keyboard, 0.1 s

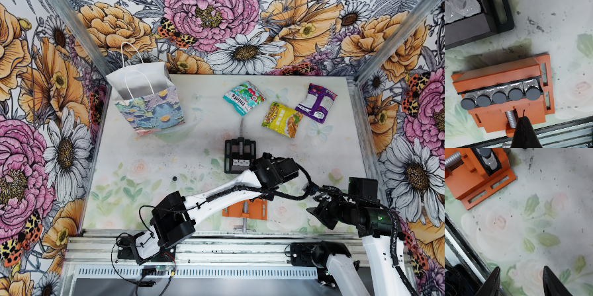R 309 780 92, -34 90 27, 62 0 78, 42. L 127 804 145, 4 100 5, 95 -3 -30, 0. Camera 912, 1 94 35, 100 -1 0

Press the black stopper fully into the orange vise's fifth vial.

L> d2 f2 w1
